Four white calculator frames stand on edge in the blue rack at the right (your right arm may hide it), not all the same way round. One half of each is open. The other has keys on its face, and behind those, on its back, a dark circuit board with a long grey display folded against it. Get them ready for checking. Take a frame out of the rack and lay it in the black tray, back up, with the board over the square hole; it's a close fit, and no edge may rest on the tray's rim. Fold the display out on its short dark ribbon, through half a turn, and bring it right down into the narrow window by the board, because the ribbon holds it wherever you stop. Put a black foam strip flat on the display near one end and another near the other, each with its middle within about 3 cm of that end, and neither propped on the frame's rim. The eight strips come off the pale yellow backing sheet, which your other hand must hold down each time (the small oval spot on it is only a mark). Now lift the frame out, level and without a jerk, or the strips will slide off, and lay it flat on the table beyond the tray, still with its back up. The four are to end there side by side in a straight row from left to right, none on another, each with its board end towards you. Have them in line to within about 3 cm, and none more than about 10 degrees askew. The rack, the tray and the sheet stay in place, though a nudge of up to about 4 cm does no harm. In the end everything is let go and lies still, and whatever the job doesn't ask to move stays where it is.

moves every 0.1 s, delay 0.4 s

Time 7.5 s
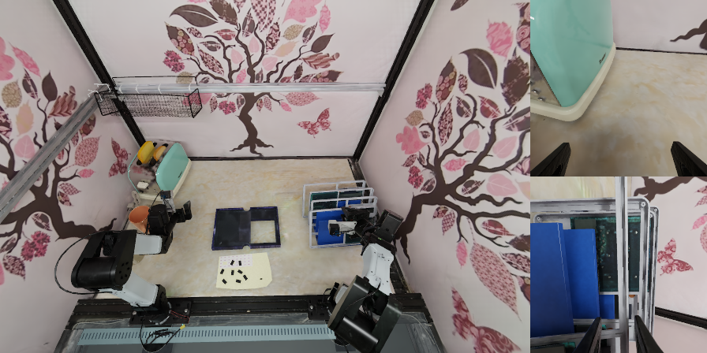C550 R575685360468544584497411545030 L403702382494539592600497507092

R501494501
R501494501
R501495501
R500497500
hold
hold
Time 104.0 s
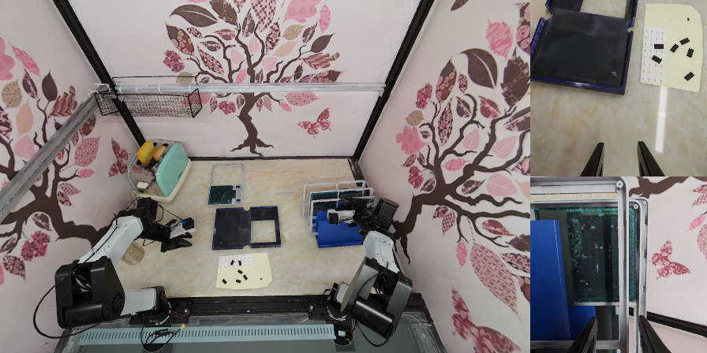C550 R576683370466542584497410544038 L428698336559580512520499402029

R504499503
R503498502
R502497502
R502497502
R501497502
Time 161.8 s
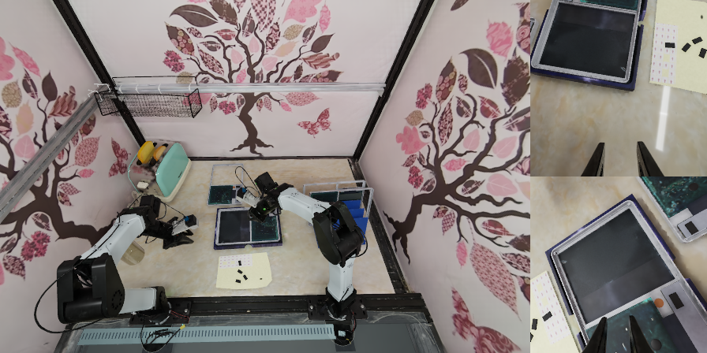C550 R482702365443582504535520592019 L429699339557581513523500403028

R497504515505482501500 L502499499
R498504512504483500500
R496503517504484501500
R498503511502488501500
R501508502500492501500
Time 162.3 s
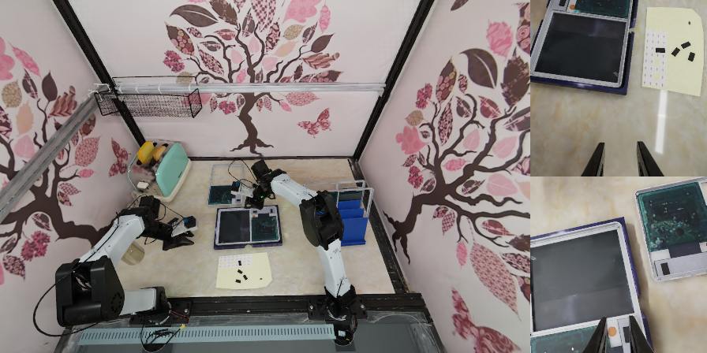C550 R479703377444583500509506599019 L430697337560579511520499402028

R502510498498495501500
R501512499498497502500
R501515499497497502500
R500516500497498502500
R500517501497498502500
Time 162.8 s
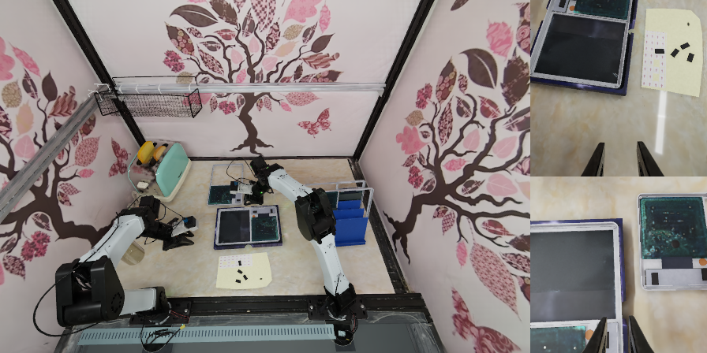C550 R478704382444583498496499600019 L430697337560579511520499402028

R500516502498498502500
R501513501498499502500
R501510501498499502500
R501508500497500502500
R501506501497500502500
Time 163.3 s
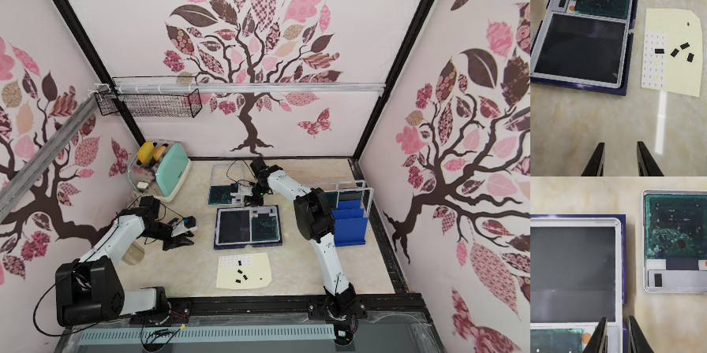C550 R478707382444583497493499600019 L430697337560579511520499402028

R501506501497500502500
R501506501497500502500
R501505500
R499502500
R498499500
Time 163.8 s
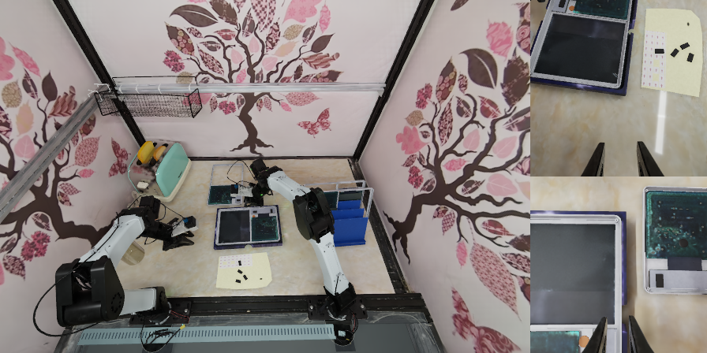C550 R478708382444583496493500600019 L430697337560579511520499402028

R498499500
hold
hold
hold
hold
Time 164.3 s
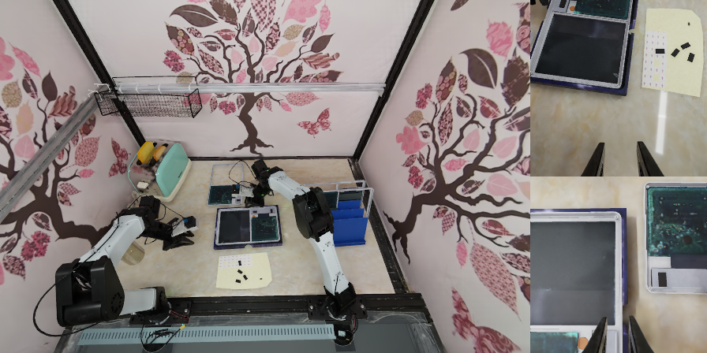C550 R478710382443582494493502600019 L430697337560579512520499402028

hold
R500502501
R500506501
R500510501
R501513500500500501500
R502515498
R503515497
R502514499
R502514499
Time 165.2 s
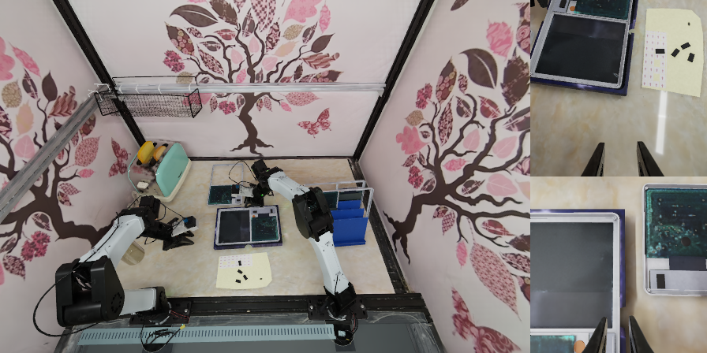C550 R477711383442581495493500600019 L430697337560579512520499402028

R503514498
R504511497
R504508498
R503505498
R503505498
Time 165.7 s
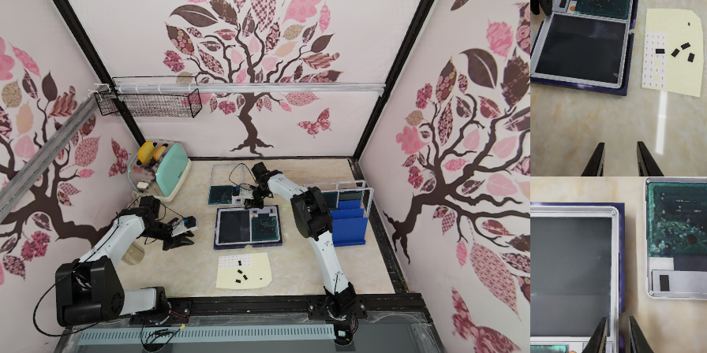C550 R477715383442581495492500600019 L430697337560579512520499402028

R503505498
R504505497
R504505497
R503504498
hold
hold
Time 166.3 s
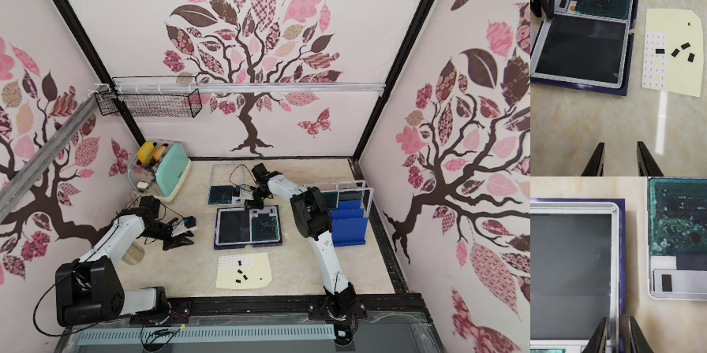C550 R477716383442581495492500600019 L430697337560579512520499402028

R499499500500500500481
R499499500500500500481
R499499500500500500494
hold
R499497501
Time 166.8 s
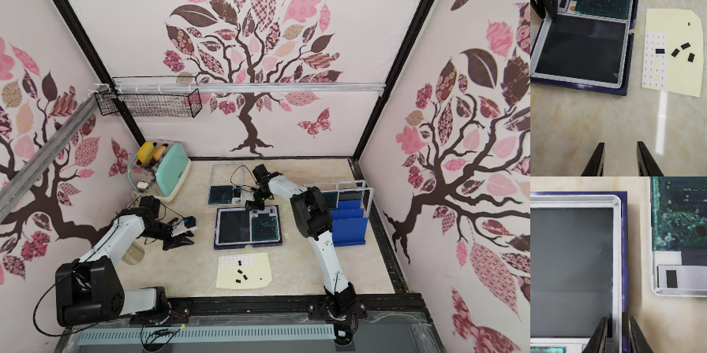C550 R478717383442581495493501600006 L430697337560579512520499402028

R498494502
R498490502
R498485502
R498479502
R498475502
R498472502
R498471501
R499476500
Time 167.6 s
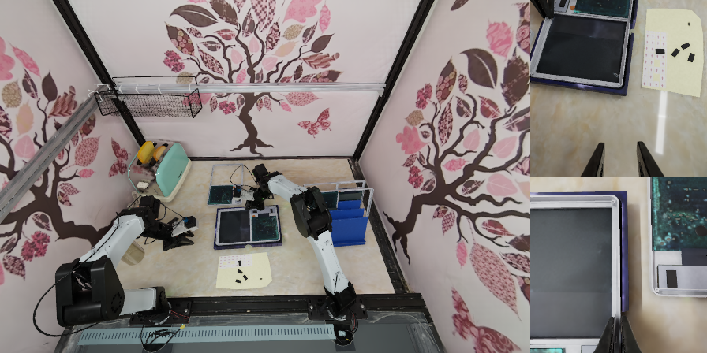C550 R478716383443582494493503600006 L430697337560579512520499402028

R499480499
R499482499
R499482500
R498482501
R498482501503500501495
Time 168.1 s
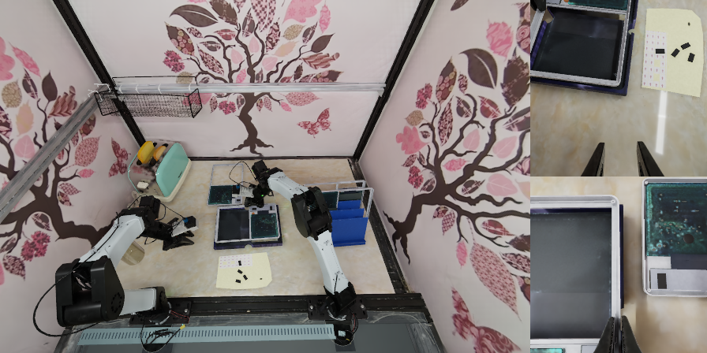C550 R478713384443582494493503600006 L430697337560579512520499402028

R498482502503500501495
R498484502503501501495
R499485502503501501495
R500488502
R500493502
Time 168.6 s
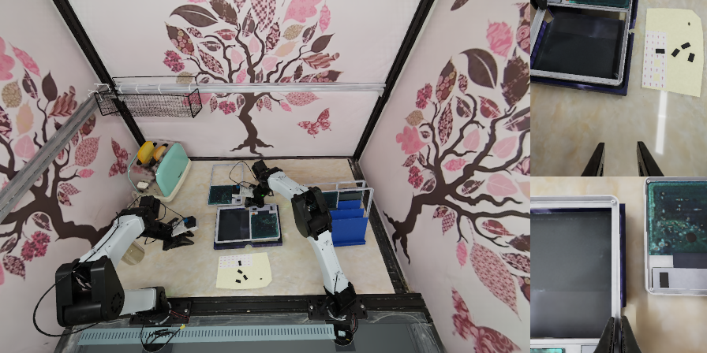C550 R478712383443582493493504600006 L430697337560579512520499402028

R501500501
R501504500
R501505500
R501504500
R500504500
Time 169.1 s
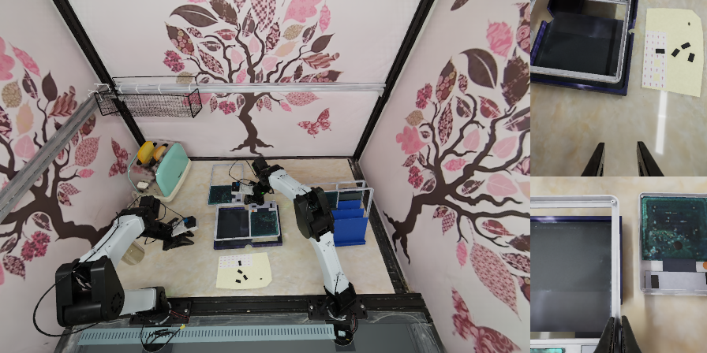C550 R478707384441581496493500600006 L430697337560579512520499402028

R500504499
R500504499
R500504499
R500504499
R500504499
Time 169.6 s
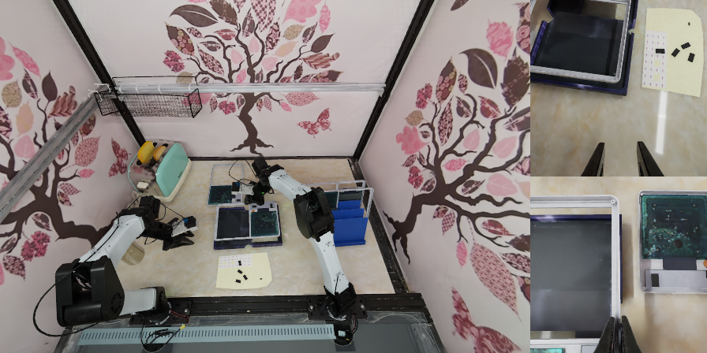C550 R478707384442581496494501600006 L430697337560579512520499402028

R500503499
R500503499
R500503499
R500503499
R500503499
R500502500
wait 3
R500501501500501500495
R501502501500502500495
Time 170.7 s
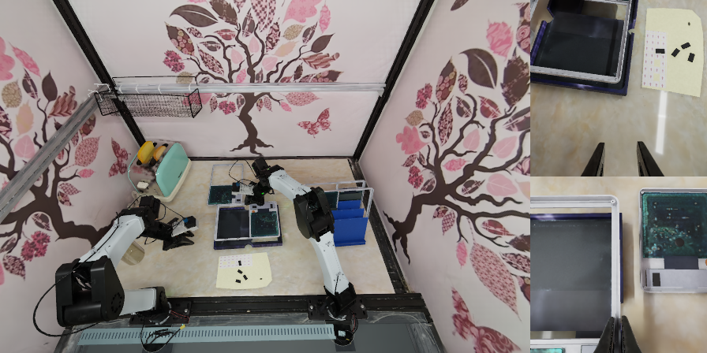C550 R478708384442581496494501600006 L430697337560579512520499402028

R503502502500507500495
R505502503499511500495
R507498505500516500495
R506488511503520502495
R506481515506524503495
R506480518506526503495
R506482519506527503495
R506484520506528502495
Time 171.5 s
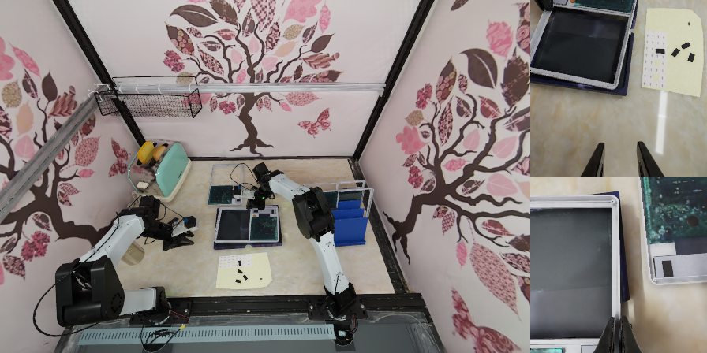C550 R481715382444583498506507600006 L430697337560579512520499402028

R507485519506528502495
R506484520506528502495
R509483523506528503495
R511483526506528502495
R514483529506528502495
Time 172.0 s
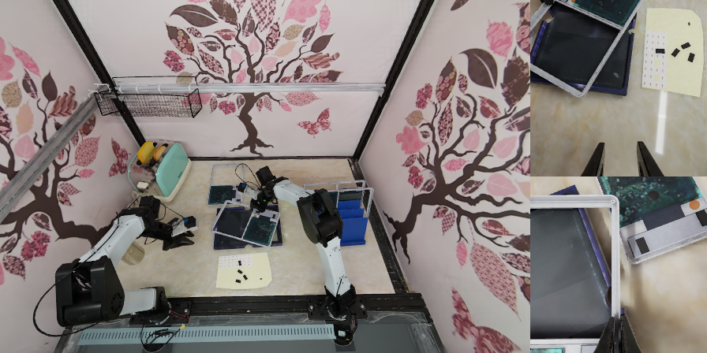C550 R485715384448584515536505593006 L430697337560579512520499402028

R517482532506529502495
R521482534506529502495
R522482536506529502495
R526481541506529502495
R528480546506529502495
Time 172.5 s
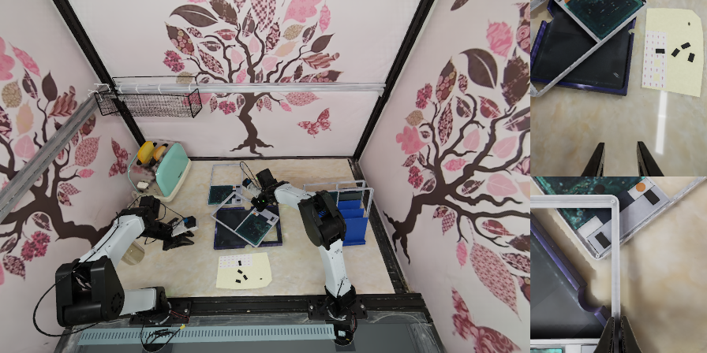C550 R488715390457585531563504577006 L430697337560579512520499402028

R529480552507529502495
R531486552505528501495
R525496536502521500495
R526500533501521499495
R527499534501521499495
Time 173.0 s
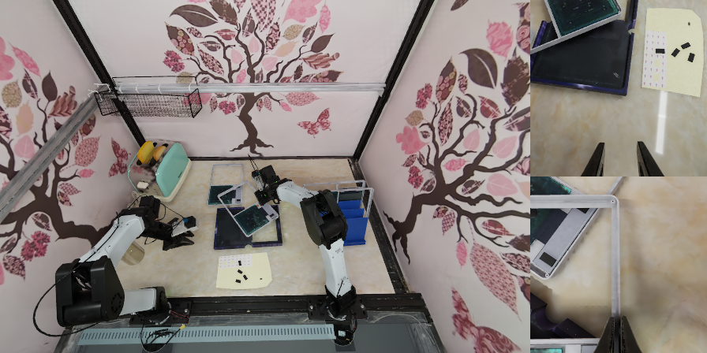C550 R496711401469583546585502553006 L430697337560579512520499402028

R521496532502518499495
R526494536502520500495
R530494537502522499495
R525495532502518499495
R525502528502517499495
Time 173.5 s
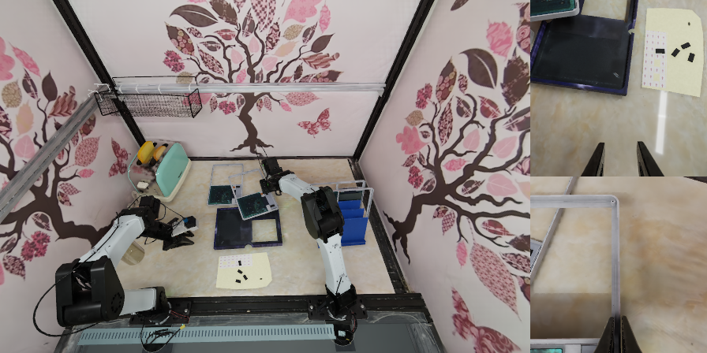C550 R504711413481583552595503531006 L430697337560579512520499402028

R523508523501515499495
R517507520501512499495
R513510515502509499495
R509511511503506499495
R507511510503504499495
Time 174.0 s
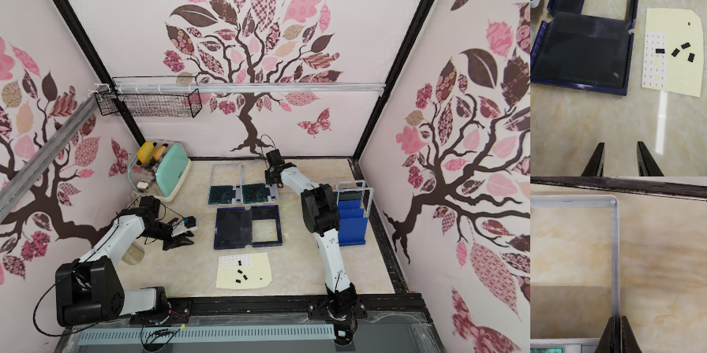C550 R512711423491583555599503512006 L430697337560579512520499402028

R506513510503503499495
R506513509503503499495
R506512509503503499495
R506511509504503499495
R506509511505503499495
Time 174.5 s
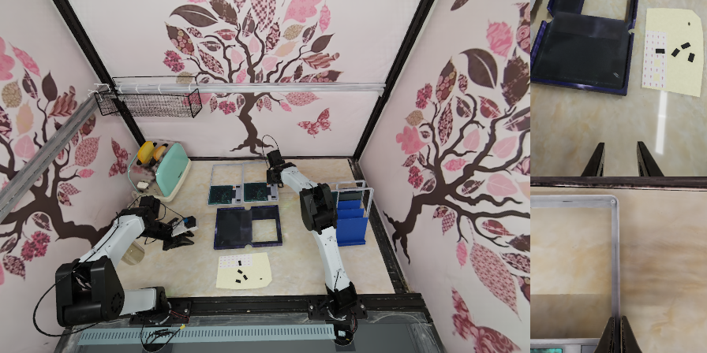C550 R513714424494584554600503507006 L430697337560579512520499402028

R506509510504503499495
R506508510504503499495
R505507510504502499495
R506507510504502499495
R506506509504502499495
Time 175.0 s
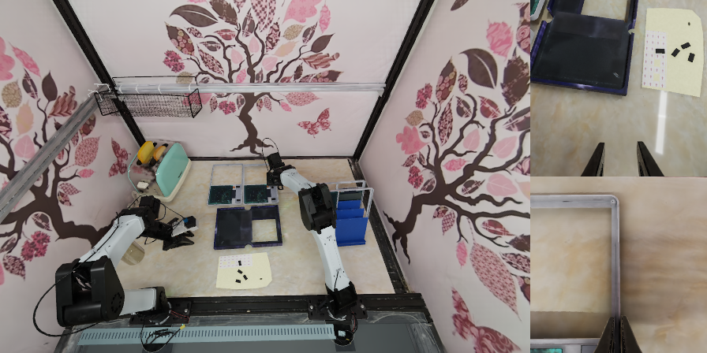C550 R514718424495584554600502506006 L430697337560579512520499402028

R506506509503502499495
R506505508503502499495
R506504508503502499495
R506504508503502498495
R506504507503502498495
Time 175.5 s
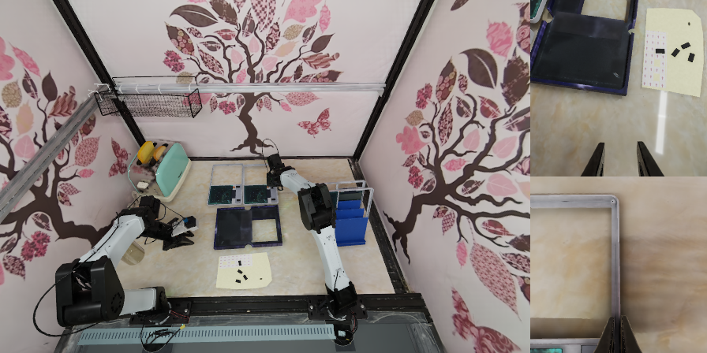C550 R513719425494584554600503506006 L430697337560579512520499402028

R506503505502502498495
R503500503
R500497502
R499497501
R499498500
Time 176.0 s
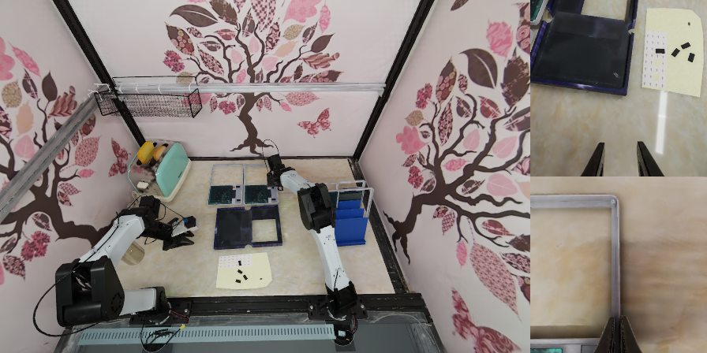C550 R515721426496583556600501505006 L430697337560579512520499402028

R499498500
R499498500
R499498500
R499499500
R499498500
R499498500
R499498500
hold
R499498500
hold
hold
hold
hold
hold
R499499500
hold
R499500500
R500501500
hold
R500502500
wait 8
R500502499
hold
hold
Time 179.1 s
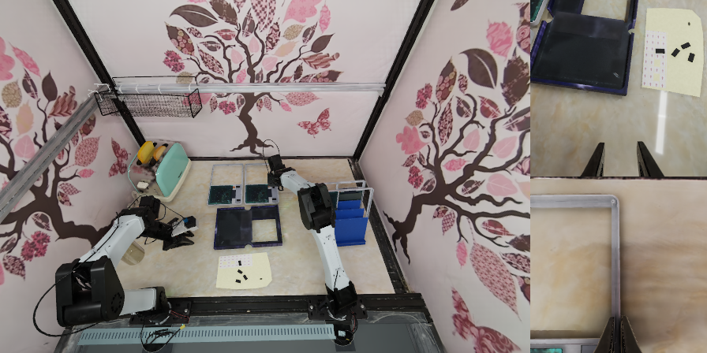C550 R515721427497582557600501504006 L430697337560579512520499402028

hold
hold
R500499501500500501533
R500498502500500501533
R500496503500500500524
R500494503
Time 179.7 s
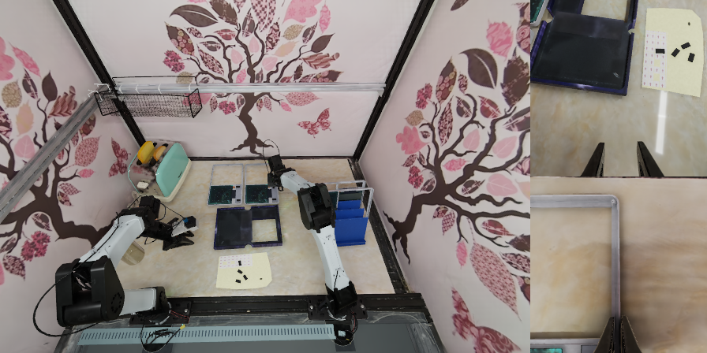C550 R515721427497582557600501504006 L430697337560579512520499402028

R500490504
R501487503
R502481500
R503475497496500498500
R507465491498504501500
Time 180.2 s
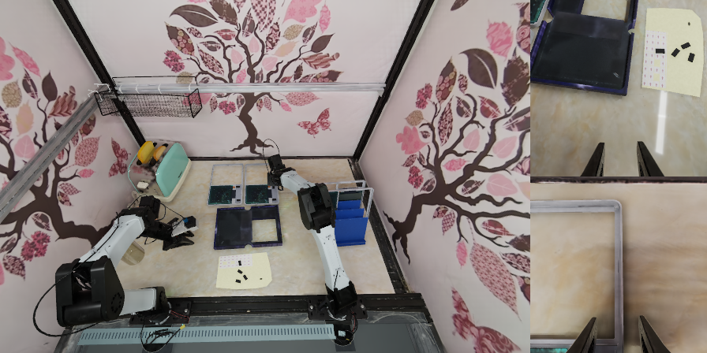C550 R514719428496581559600502504037 L430697337560579512520499402028

R511458485500507503500
R519451475502513507500
R524441471506518510500
R528434471509521513500
R530433474512524514500
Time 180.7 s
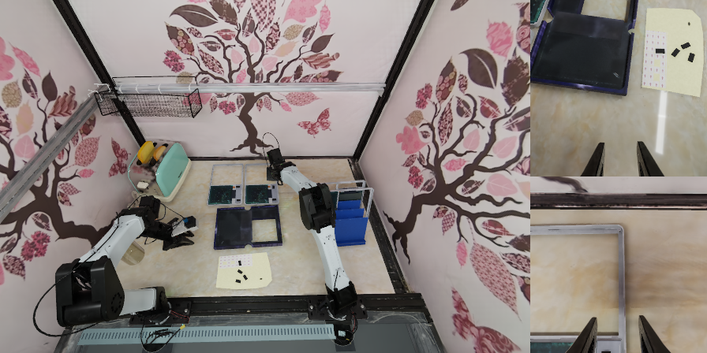C550 R514711428495581559600503503037 L430697337560579512520499402028

R531435477512525514500
R531440476512526514500
R533445474511525514500
R535450471511525514500
R538458471511524513500
